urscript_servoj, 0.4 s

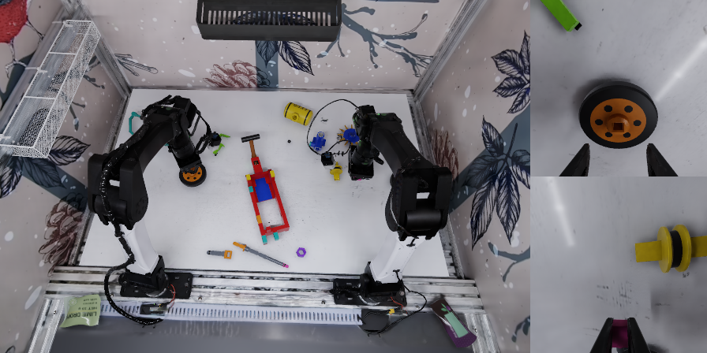R joints 5 109 85 -71 1 -79, 334 -278 76, -6 -1 -100, 99 -12 -6, 14. L joints -9 111 88 -66 1 50, 358 242 75, 1 0 -100, -86 -52 -1, 46. Camera -100 -22 908, 45 3 -89, 4 -100 -1
servoj([0.0862, 1.8950, 1.4825, -1.2309, 0.0155, -1.3813]) # right
rq_move(217) # right
servoj([-0.1647, 1.9371, 1.5369, -1.1581, 0.0211, 0.8651]) # left
rq_move(129) # left

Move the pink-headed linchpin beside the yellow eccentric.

servoj([0.0193, 1.8389, 1.3078, -1.0495, 0.0094, -1.8384]) # right
rq_move(255) # right
rq_move(128) # left
